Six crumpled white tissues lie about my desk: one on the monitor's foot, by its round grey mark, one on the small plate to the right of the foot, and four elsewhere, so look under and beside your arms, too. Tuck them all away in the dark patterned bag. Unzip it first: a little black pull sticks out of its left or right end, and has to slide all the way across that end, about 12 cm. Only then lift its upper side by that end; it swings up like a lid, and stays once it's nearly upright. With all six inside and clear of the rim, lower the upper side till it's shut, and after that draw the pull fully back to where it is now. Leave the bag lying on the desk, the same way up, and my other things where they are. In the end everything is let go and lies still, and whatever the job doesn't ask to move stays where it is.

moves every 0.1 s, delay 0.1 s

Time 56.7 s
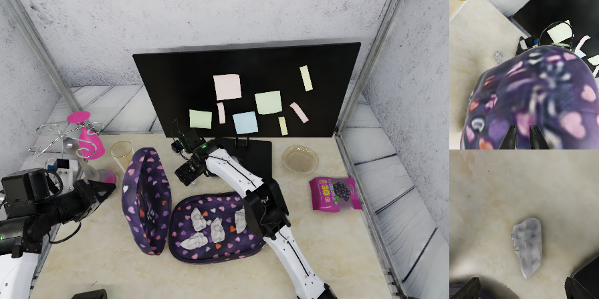C549 R462697391465588531568501573078 L424640341545556570568428514010

hold
hold
hold
hold
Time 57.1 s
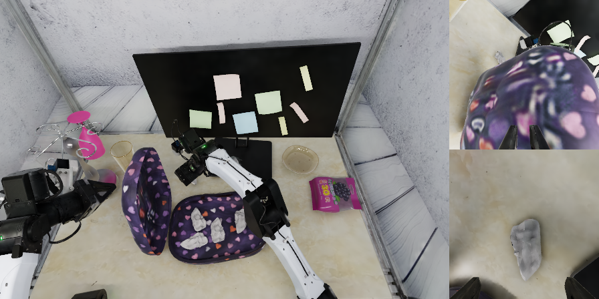C549 R462697392465588532569501573078 L424640341545556570568428514010

hold
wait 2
R497510503500498501500
R493520508501496502500
R489529511501494502500
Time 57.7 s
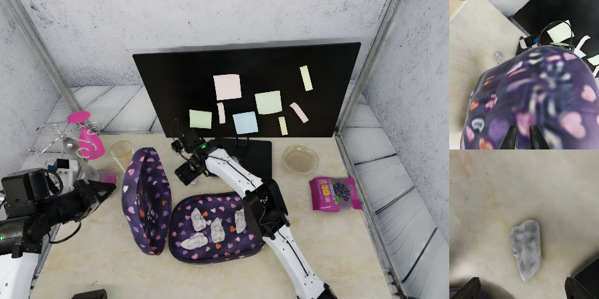C549 R461698393464588532569501573078 L424640341545556570568428514010

R486534512501494502500
R486531512501495502500
R487524511502496502500
R490513509502497502500
